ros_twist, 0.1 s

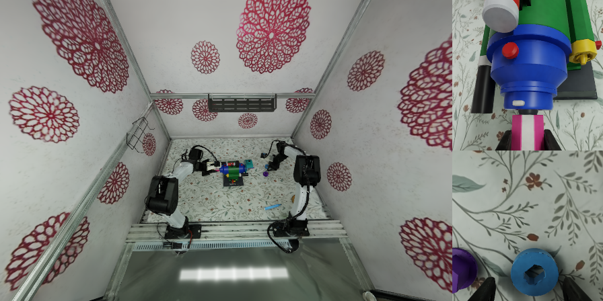R 422 -280 20, 10 29 -95, 92 -39 -3, 57. L 346 130 111, 25 -69 -68, -95 -5 -31, 26. Camera -137 65 878, 65 -1 -76, -2 -100 0

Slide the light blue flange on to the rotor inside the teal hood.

right_twist: {linear: {x: -0.005, y: -0.001, z: 0.032}, angular: {x: -0.79, y: 0.27, z: 0.15}}
right_gripper: {position: 0.058}
left_twist: {linear: {x: 0.000, y: 0.000, z: 0.000}, angular: {x: 0.00, y: 0.00, z: 0.00}}
left_gripper: {position: 0.000}
